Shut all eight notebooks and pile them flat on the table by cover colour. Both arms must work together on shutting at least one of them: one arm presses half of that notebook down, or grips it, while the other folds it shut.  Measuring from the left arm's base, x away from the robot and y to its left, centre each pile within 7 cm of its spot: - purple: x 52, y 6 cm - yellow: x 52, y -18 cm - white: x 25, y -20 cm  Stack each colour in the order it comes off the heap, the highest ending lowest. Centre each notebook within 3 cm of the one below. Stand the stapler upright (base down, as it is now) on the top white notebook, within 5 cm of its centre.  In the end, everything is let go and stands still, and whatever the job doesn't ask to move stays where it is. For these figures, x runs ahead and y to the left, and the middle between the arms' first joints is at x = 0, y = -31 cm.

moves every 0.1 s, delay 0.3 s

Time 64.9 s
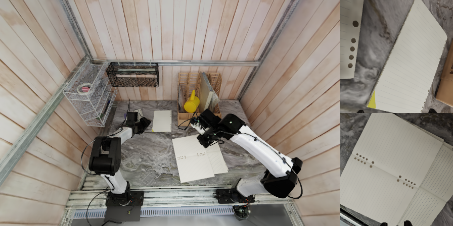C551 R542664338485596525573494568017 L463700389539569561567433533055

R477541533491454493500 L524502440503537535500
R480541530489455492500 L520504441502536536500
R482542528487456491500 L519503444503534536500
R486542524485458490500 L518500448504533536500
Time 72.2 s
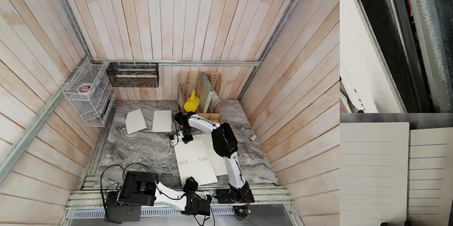C551 R530718362501599489484511598017 L533716298525568569474574437055

L515452501501512468500
L511457499500513469500
L510462498499513470493
L510465496498514470493
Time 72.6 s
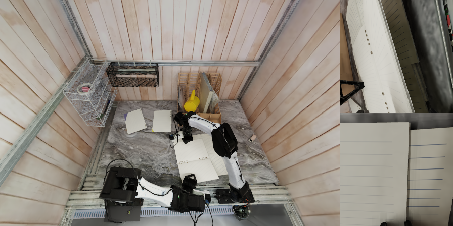C551 R530718362501599489484511598017 L534704300546557568484581443055

L513465494498515470486
L515462492498516468490
L514464494498516469485
L512465496498515469489
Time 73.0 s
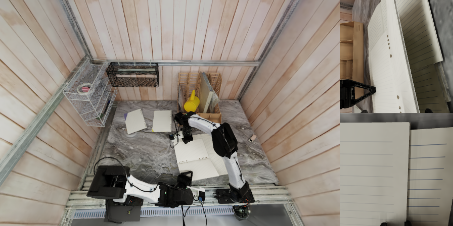C551 R530718362501599489484511598017 L532700303560545566495584447046

L506479499498511477484
L501493501498508485489
R504473493500511500500 L500505496497506493476
R508445487500521501500 L499510491497505498482
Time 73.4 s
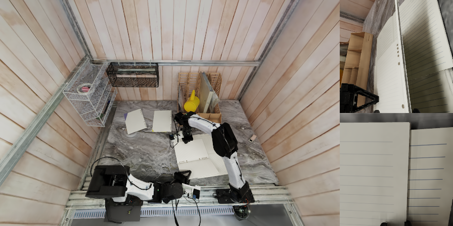C551 R530718362501599489484511598017 L531698305572534561505585447026

R511427482505538505500 L504501488497505496495
R512419474507551508500 L503494493499503495500
R519422465508556509500 L503493495499503495500
R523430463509556509500 L502493495498502496500
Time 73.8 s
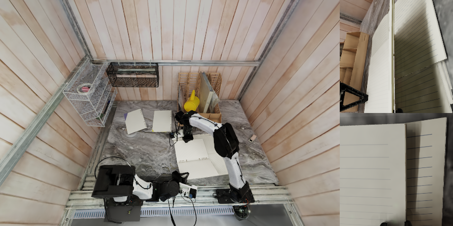C551 R531713363500600492494508599017 L529703306573535558504584446002

R526437467511555508500 L502488496498503496499
R528440470513554506500 L501482497498503495499
R531440473515554505500 L500477499498503495499
R535441473516555504500 L501473500498503495499
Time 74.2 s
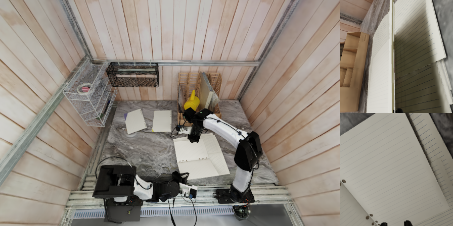C551 R537690350492600501542503591017 L529703306573534559504584446002

R538441473518556503500 L503477498498504494499
R541441474519556503500 L506482495498505494499
R521437479520538508500 L508485493498505494499
R501431484522521515500 L509485493498505493499
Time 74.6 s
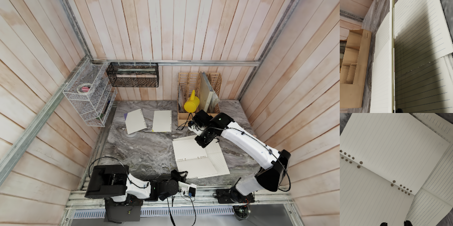C551 R546672336491598515579497561017 L527700307572535560504584446002

R495448495518511513500 L510483493498504492499
R499468504513508509500 L510482493498504492499
R503484511509508505500 L510482494498504492499
R502488513509507504500 L509484495499503493499
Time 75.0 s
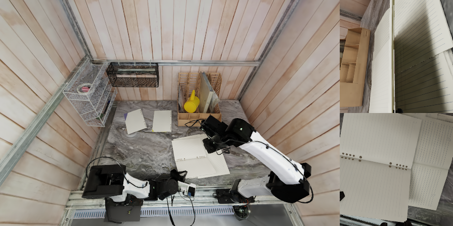C551 R549655325492595530593496536017 L526701307571537560502584446002

R500487514509505504500 L507489497499502495499
R500487514509505504500 L505493498499501496499
R498488512508503504500 L503496499
R497489510507503505500 L502497500
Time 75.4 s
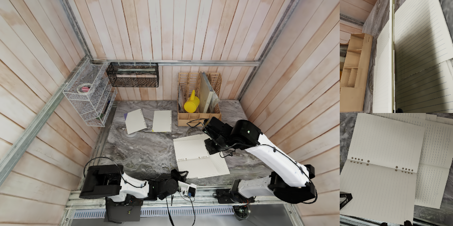C551 R550652324491594533594497533017 L527698306575534557504583445002

R497491507505501504500 L501498501
R499494503503501503500
R499497501
hold
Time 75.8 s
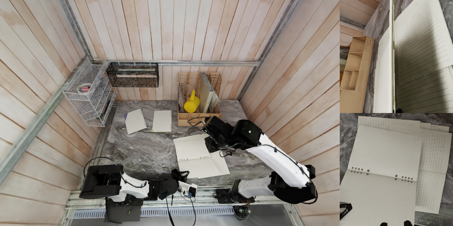C551 R550650326491592539595497530017 L528696306576533556505583445002

hold
hold
hold
hold
